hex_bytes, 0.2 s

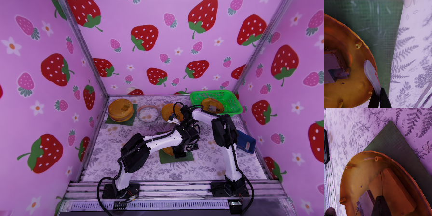R 83 828 445, -66 67 -34, 29 65 70, 0. L 93 806 302, -2 100 -1, 14 0 -99, 3. Camera 874, 0 77 64, 100 0 0

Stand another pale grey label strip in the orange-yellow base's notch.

7EC81C81D800800800FFF7FA7F3851800800800FFF
